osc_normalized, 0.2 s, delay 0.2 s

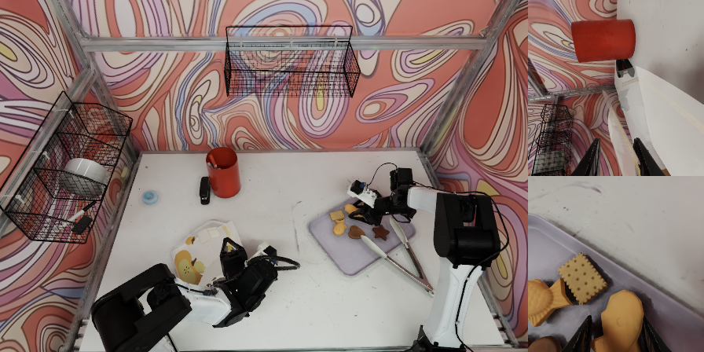R 451 -232 18, 30 63 -72, 90 -44 -1, 43. L 290 172 109, 91 34 -22, -22 -3 -98, 32. Camera -109 71 890, 64 0 -77, -1 -100 -1

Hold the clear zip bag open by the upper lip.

[0.000, 0.000, 0.000, 0.000, 0.000, 0.000, 1.00, 0.003, -0.003, 0.004, -0.006, 0.003, -0.003, 0.35]
